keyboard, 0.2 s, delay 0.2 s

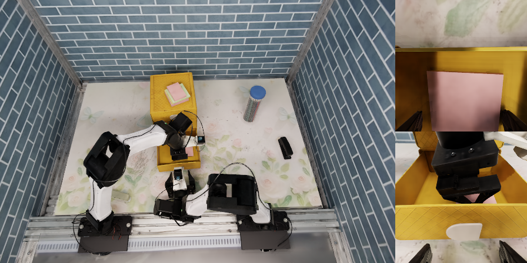R -71 942 333, -9 31 95, 99 -2 10, 69. L -66 954 464, 20 96 19, 10 18 -98, 84. Camera 986, 0 87 50, 100 0 0

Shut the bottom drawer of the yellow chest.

L> d1 r37 w2 i1 q1 l1 x1
